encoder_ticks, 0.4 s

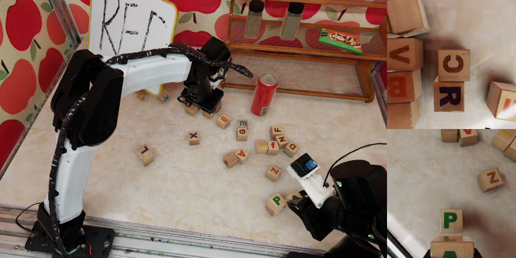R joints 40 21 31 -63 -1 -2, 114 -201 127, 45 40 -79, 67 -74 1, 30. L joints -36 123 99 -46 -2 -8, 403 21 68, 29 -15 -94, -47 -88 0, 39. Camera -118 -8 695, 57 7 -82, 12 -99 0
2508,2290,2399,1337,2035,2030,30,1637,3452,3175,1520,2020,1961,39

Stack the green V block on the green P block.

2508,2290,2399,1337,2035,2030,18,1641,3488,3192,1543,2022,1957,38
